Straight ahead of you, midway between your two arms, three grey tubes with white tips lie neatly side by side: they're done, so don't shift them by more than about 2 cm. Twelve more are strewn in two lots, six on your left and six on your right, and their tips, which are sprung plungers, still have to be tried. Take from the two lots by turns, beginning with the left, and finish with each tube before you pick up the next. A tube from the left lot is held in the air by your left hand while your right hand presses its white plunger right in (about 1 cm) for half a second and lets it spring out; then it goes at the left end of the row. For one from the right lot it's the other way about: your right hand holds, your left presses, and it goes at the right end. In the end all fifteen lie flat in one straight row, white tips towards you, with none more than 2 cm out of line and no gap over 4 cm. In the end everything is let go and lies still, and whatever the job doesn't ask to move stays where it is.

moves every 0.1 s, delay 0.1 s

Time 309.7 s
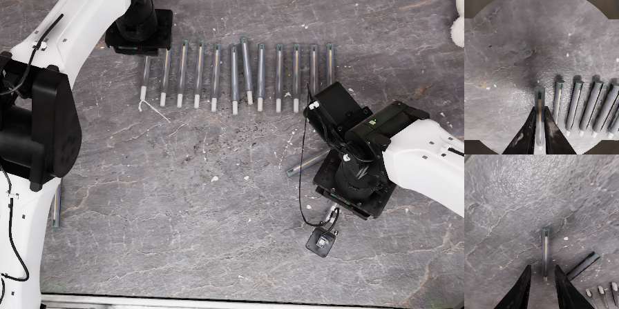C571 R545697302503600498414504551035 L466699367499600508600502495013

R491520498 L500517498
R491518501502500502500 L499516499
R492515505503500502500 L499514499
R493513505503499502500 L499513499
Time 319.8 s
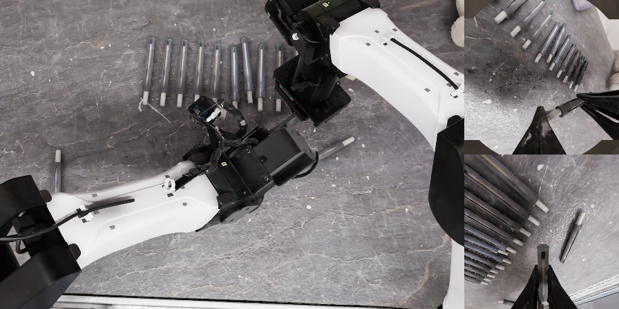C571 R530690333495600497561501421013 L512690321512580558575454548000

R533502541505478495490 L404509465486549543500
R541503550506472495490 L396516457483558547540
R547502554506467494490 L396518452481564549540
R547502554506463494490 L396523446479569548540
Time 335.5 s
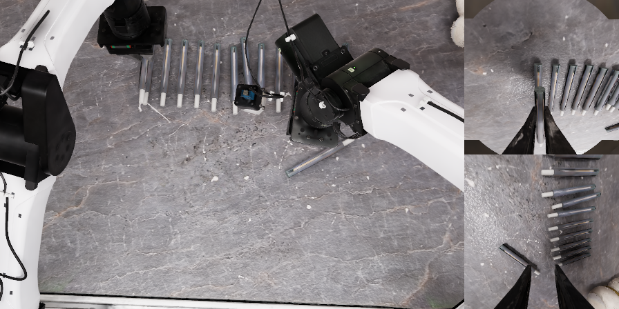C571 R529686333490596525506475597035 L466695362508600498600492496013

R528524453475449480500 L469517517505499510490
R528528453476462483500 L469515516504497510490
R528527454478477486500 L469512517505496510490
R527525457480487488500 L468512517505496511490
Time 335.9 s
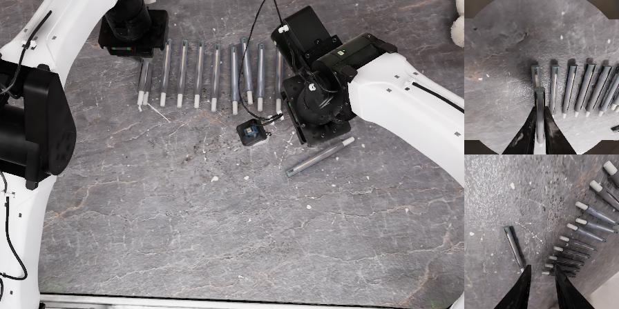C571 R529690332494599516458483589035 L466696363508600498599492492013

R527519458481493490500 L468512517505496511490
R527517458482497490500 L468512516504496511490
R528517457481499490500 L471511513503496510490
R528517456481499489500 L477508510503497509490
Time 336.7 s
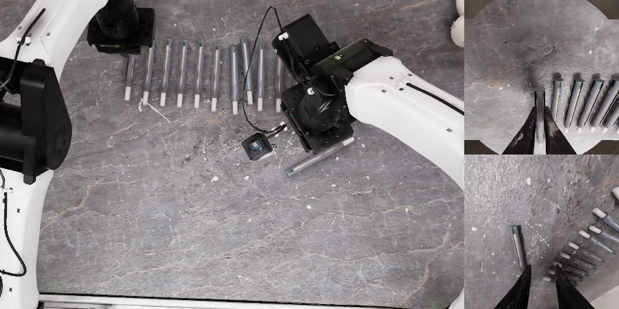C571 R530694330494599512450487586035 L459700367501600501600499495013

R518504473488500493500 L500497500
R514501479490500494500 L502497500
R512501483492500495500 L502497500
R510500487494500496500 L502497500
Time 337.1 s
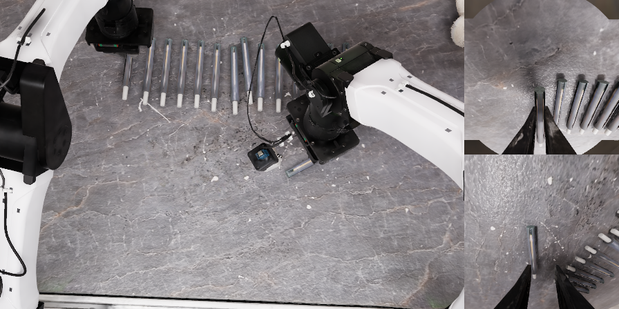C571 R533696325498600504450495586035 L458700367499600502600502495013

R507500491496500497500 L502497500
R504500494498500498500 L502497500
R502500497 L501498500
L501498500
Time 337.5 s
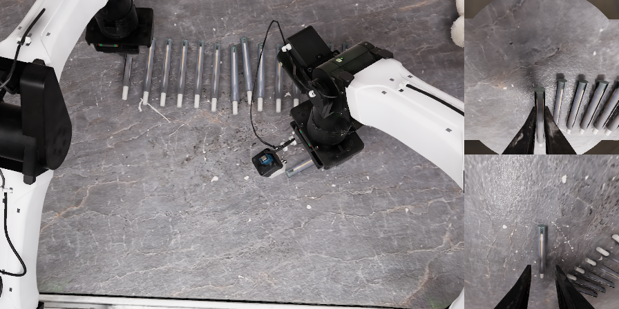C571 R535696322501600499450502587035 L458700367499600502600502495013

L501498500
L501498500
R499499501 L501498500
R499499502 L501498500
R499499502 L501498500
R499499502 L501498500
R499499502 L501498500
R499499502
R498505501 L500502500
R496512500 L500506500
R494518498 L500510500
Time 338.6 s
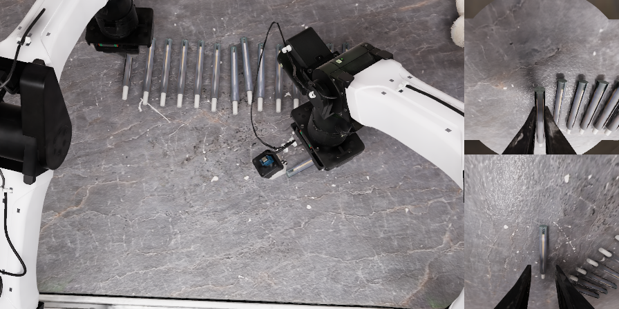C571 R536697321501600498450502587035 L458700367499600502600501495013

R491521497 L500514499
R491522497 L500513499
R492521498 L500512499
R495517500 L500509499
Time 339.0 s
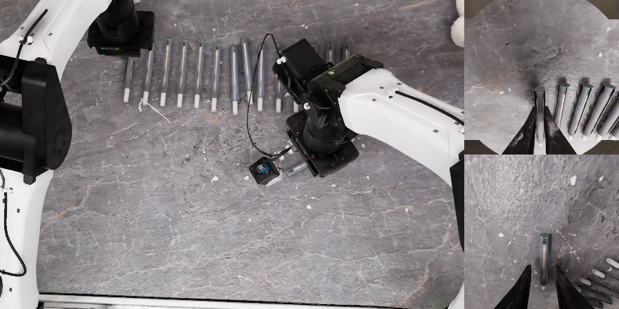C571 R534701320501600499449502586035 L458703367499600503600501496013

R496515501 L500508499
R496511501 L500506499
R497509500 L500506498
R498506499 L500505497
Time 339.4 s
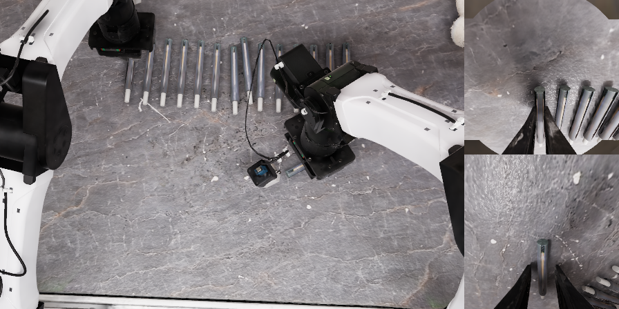C571 R534704320501600499450501586035 L458704368499600503600501496013

R498506498 L499505497
R498506498 L499505497499500500514
R498506498 L500505497499500500513
R499505498 L500504497499500500511
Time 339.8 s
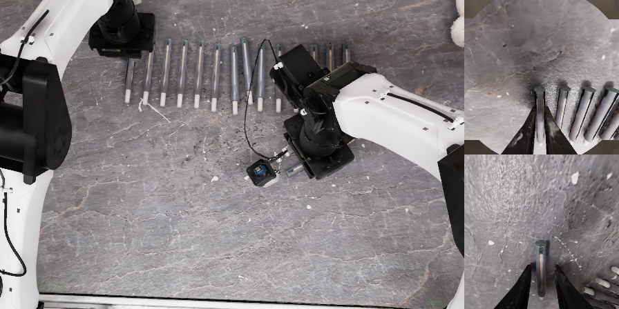C571 R533705321501600500450501587035 L458705367499600503600501496019

R500503499
hold
hold
R500500500500500500465 L500491500
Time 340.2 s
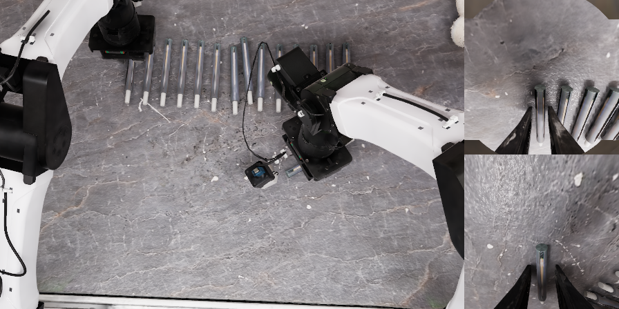C571 R533706320501600499450501587035 L458705367499600503600501496024

R500500500500500500465 L500481500
R500500500500500500485 L500457500
R500500500500500500488 L500435501
R500492500500500500488 L500437498501500500500
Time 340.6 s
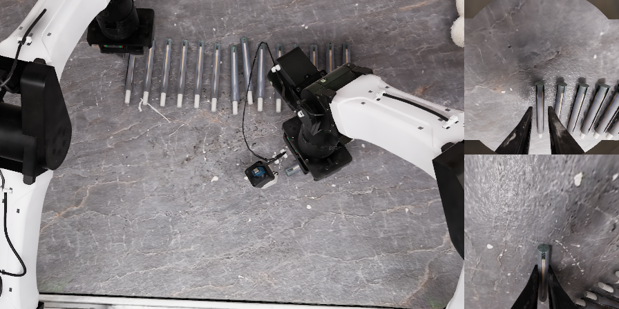C571 R533706320501600499450501587013 L458701368499600504600501496024

R500484500500500500488 L498456490499500500500
R500466500500503500490 L496492480493500501500
R499447502501507500490 L497501483493500501500
R497444507502520501490 L498499490496500501500
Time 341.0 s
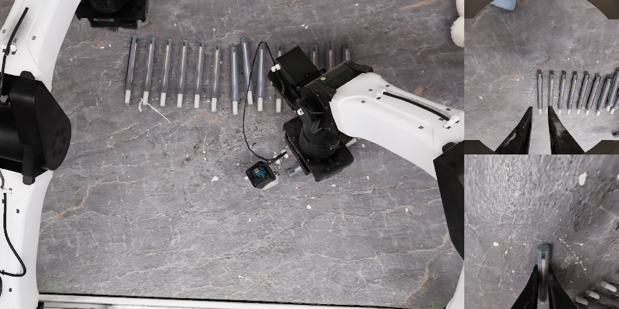C571 R534704320503600497451504587013 L458684369500600508600500496024

R498449507502533501490 L499493496
R501467506501549500490 L500493497500500500475
R504480507500562500490 L501493498501499500476
R503486510500571500490 L509494492501496500491
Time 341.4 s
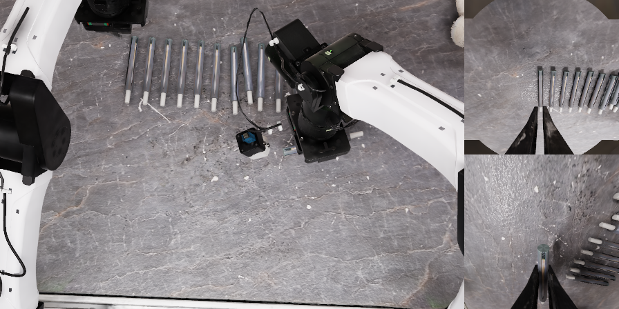C571 R532692323501600499481502598013 L458685368500600506600501496004

R501489514501576500490 L518495485502493500500
R501492517501578500490 L535497472507486498500
R502494517500580500490 L548498467514481496500
R502494518501580500490 L558497465521475493500
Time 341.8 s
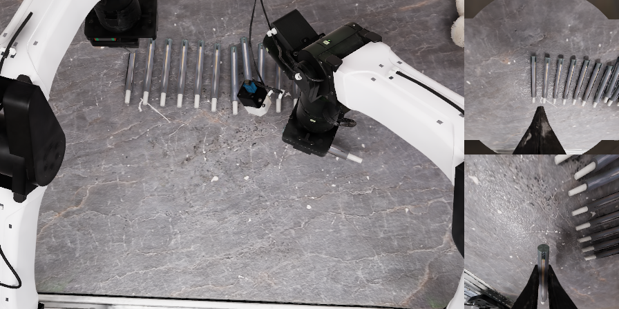C571 R532691325501600498548501588013 L464684357499600504600501502000

R501492518501581500490 L563494472527470491500
R501492518502581501490 L564499477529467489500
R501492518502581501490 L563505477529465487500
R501493518502581501490 L562515475528464485500
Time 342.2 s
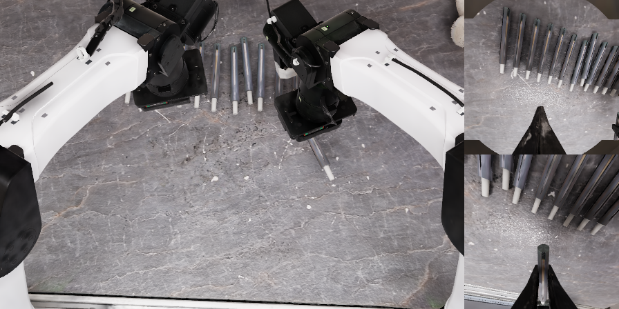C571 R533691328501600498592500540013 L481683340502598519598494518000

R500494519501580501490 L562520474527464483500
R500494518501577501490 L556516479525466482500
R500494517501573501490 L550510484524468482500
R501493514501559501490 L533501496520473485500
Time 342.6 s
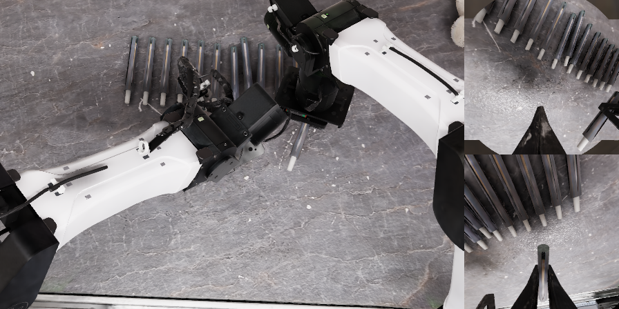C571 R532691331500600498594499466013 L501690322506592539590478539000

R501493512501547501490 L520499502515479489500
R502493509501530501490 L505502509510484494500
R502494507501519501490 L497505509506489498500
R502494506501510501490 L494508508504493501500
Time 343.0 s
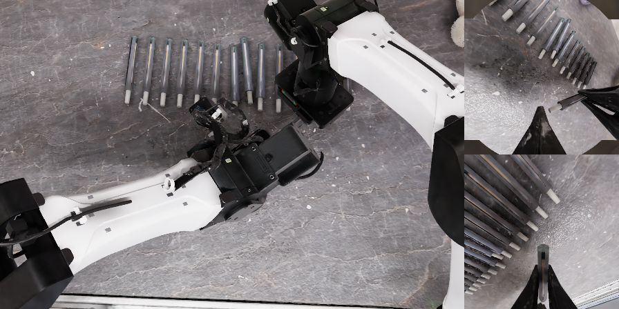C571 R532691333500600499566499425013 L511688319510584554575458551000

R502494506501506501490 L494510506503496502500
R502494506501504501490 L495510505502497503500
R502494506501503501490 L495510504502498503500
R502494506 L496510504501498503500
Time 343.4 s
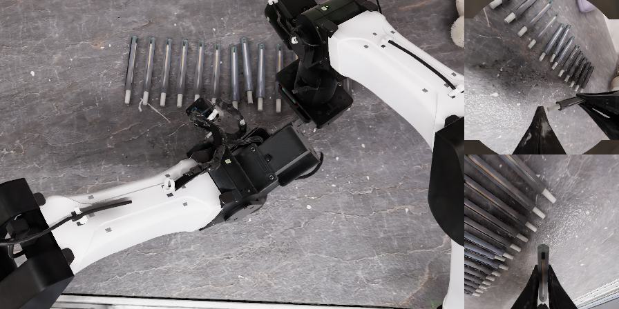C571 R532691334500600499561499421013 L511688319509583556573456552000

R501496504 L496509502
R501498501 L497507501
L499503500
hold
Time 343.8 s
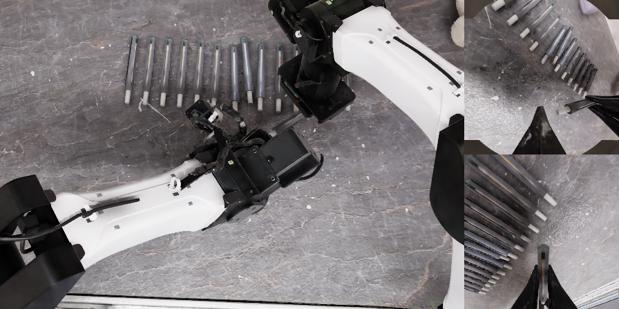C571 R532690335499600500560500420013 L510690320507582557573458553000

hold
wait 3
L504500503
L507500506
L516499514
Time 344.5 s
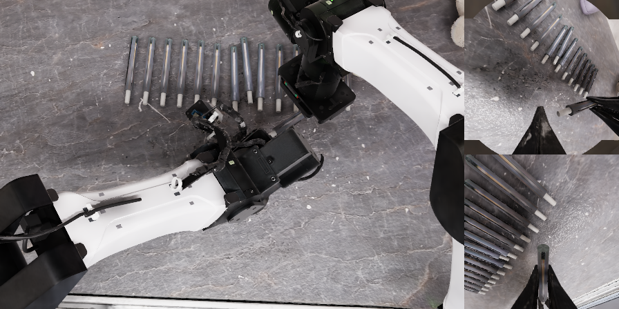C571 R532690335499600500560500420013 L510691320506582557574458553000

L524496520
L522495519
L515496515
R498501499 L508495510
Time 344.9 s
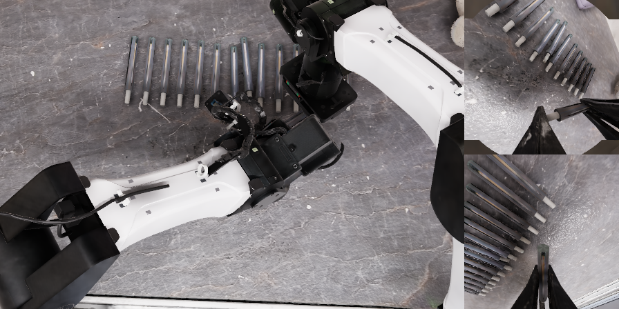C571 R534690336500600500559500419013 L517692325506582557574458553000

R496501497 L505494508
R495501497 L503494506
R495501497 L504494506
R495501497 L504494506501501497500
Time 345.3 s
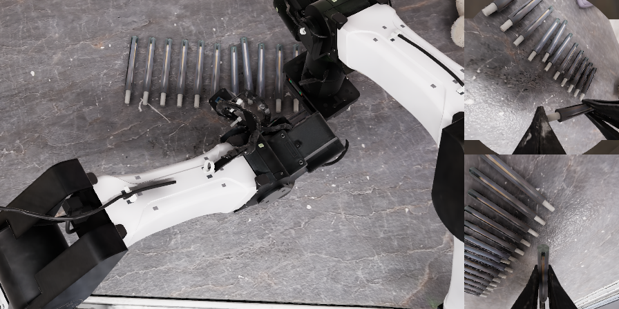C571 R534690336500600501558500419013 L517692325504583556574460554000

R496501497 L504494506501501497500
R497501497 L505494506501501497500
R498501497 L505494505502501497500
R499501496 L506494504502501497500
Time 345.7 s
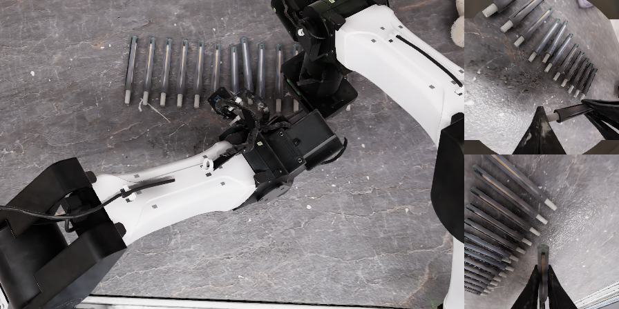C571 R533690336500600501559501419013 L517692326504583556574460554000

R499500496 L505494504502501498500
R500501497 L505494504502500498500
R500501497 L505494504502500498500
R501501497 L505494504502500498500
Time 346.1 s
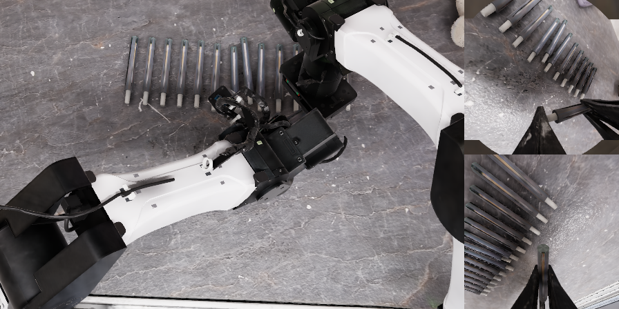C571 R533690336500600501559501419013 L517692326505583555575460553000

R501501497 L505494504502500498500
R501501497 L504494504502500498500
R500500497 L504495504502500498500
R501500497 L504495504502500497500
R501500498 L504495504502499497500
R500501497 L504495503502499497500
R501500497 L504495503502499497500
R501501498 L504495503502499498500
R501500498 L504495503502499498500
R500500498 L504495503502500498500
R500500498 L504495503502499498500
R500500498 L504496503502499498500
R500500498 L503496503
R500501497 L503496503
R500500498 L503496503
R500501497 L503496503
R500500498 L503496503
R500500497 L503497503
R499500497 L502497502
R499500497 L502497502
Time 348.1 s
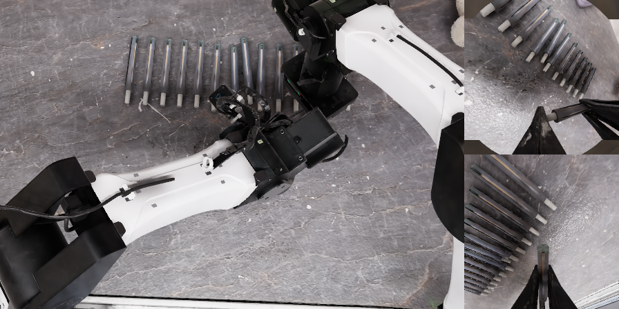C571 R533690336500600501559501419013 L518692326505583555574460553000

R499500497 L502497502
R499501497 L502497502
R499500497 L502497502
R499500497 L502497502
R499500497 L502498502
R499500497 L502498502
R499500497 L502498502
R499500497 L495498497
R499501497 L489498491
R499501497 L473498482501501500500
R498501497 L457498473500502502500
R503500502499495499490 L440496472498506507500
R509500511501492498490 L429499476495509514500
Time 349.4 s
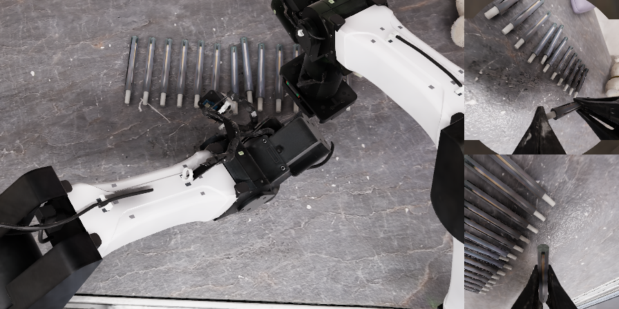C571 R533690334498600498560499420013 L514688324512579560571451551000

R519500525503485498490 L412496479492514521500
R527498540506479499490 L397501472486518530500
R534494555509473500490 L388503461481523536540
R541492563510470501490 L389503454477526538540
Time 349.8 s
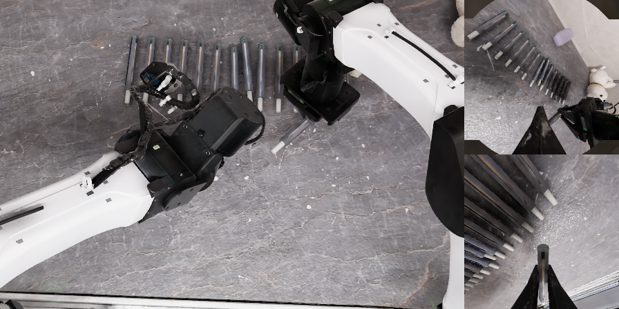C571 R535692334499600491573495432013 L495670330514570570573445541007

R542492563510466500490 L391516448473529539540
R542494560509464499490 L394532444469530539540
R542497557509463499490 L400553441465531539540
R544499556508463498490 L408564439463533536528
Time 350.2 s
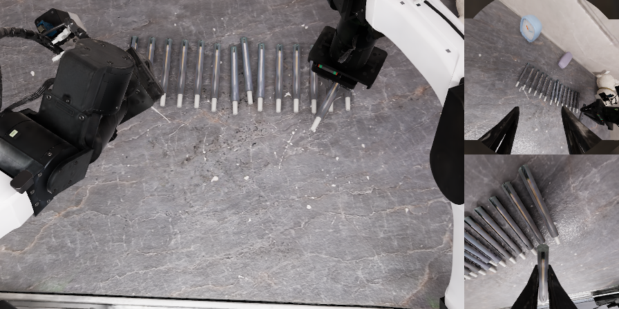C571 R545692348496600493591500458013 L463653333505568573587461530074

R542507551508467498490 L423569439462533530512
R539514547508471497490 L438567440463532524505
R531518536508479497490 L465570443466529516500
R524518532509486497490 L485574446467525509500
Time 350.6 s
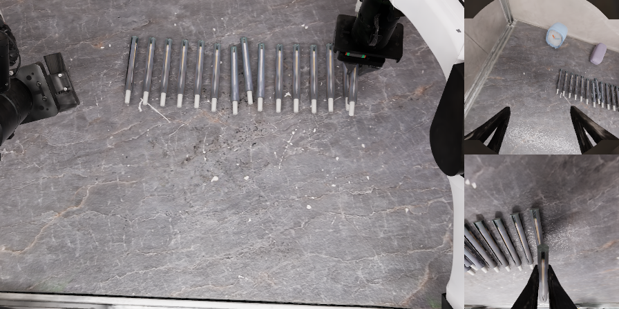C571 R554696357496599491599503488013 L433656332492574567598492520093

R519510530511493497490 L503572449470520503500
R517506528511497497490 L511564454473515499500
R517504526510501496490 L514557456475511497500
R518501525510502496490 L513553457475509496500
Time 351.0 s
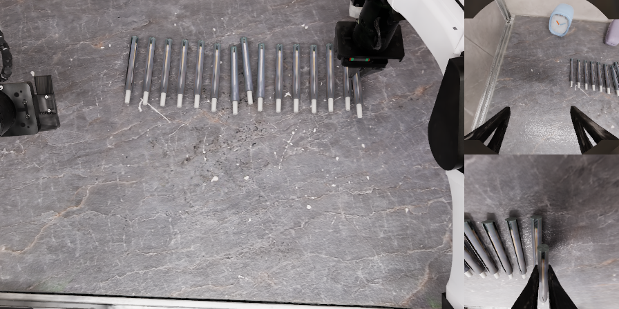C571 R555700358496599491600504499013 L428662329492577564600503509093

R518501525509503496490 L512552456475507496500
R518501524509503496490 L512552455475507496500
R518500524509503496490 L512553455474506495500
R518499524509504496490 L512553455474506495500
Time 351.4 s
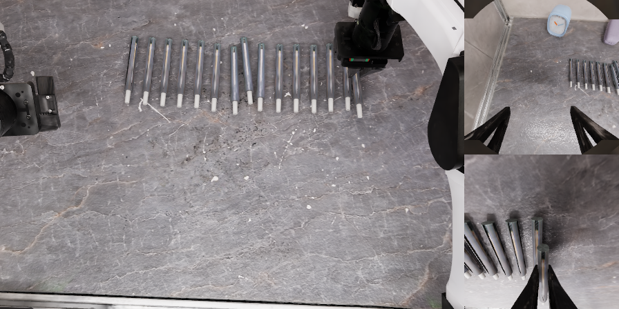C571 R555701359496600491600504500013 L429663330493576564600504507093

R516499522508503496490 L510548457475505496500
R511498517507502497490 L507540461478503497500
R504497512505501498490 L505530467482502498500
R500496506503500500490 L502521473486501499500
